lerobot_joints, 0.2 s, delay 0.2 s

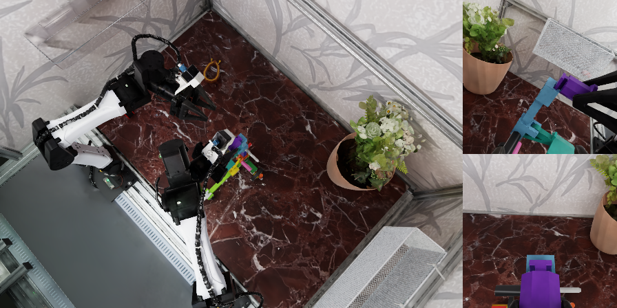R joints 62 101 119 -66 53 39, 310 -14 373, 89 -3 -46, -1 -100 5, 25. L joints -8 79 72 -5 65 -13, 338 103 372, 28 -95 -10, -86 -30 41, 45. Camera 179 -152 1166, 15 15 -98, 71 -70 0
{"right_j1.pos": 61.7, "right_j2.pos": 101.5, "right_j3.pos": 118.7, "right_j4.pos": -66.5, "right_j5.pos": 52.7, "right_j6.pos": 39.2, "right_grip.pos": 27, "left_j1.pos": -8.0, "left_j2.pos": 79.3, "left_j3.pos": 71.7, "left_j4.pos": -4.7, "left_j5.pos": 64.6, "left_j6.pos": -13.2, "left_grip.pos": 48}

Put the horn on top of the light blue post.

{"right_j1.pos": 61.4, "right_j2.pos": 100.9, "right_j3.pos": 117.4, "right_j4.pos": -65.3, "right_j5.pos": 52.5, "right_j6.pos": 38.9, "right_grip.pos": 0, "left_j1.pos": -8.0, "left_j2.pos": 79.3, "left_j3.pos": 71.7, "left_j4.pos": -4.7, "left_j5.pos": 64.6, "left_j6.pos": -13.2, "left_grip.pos": 49}
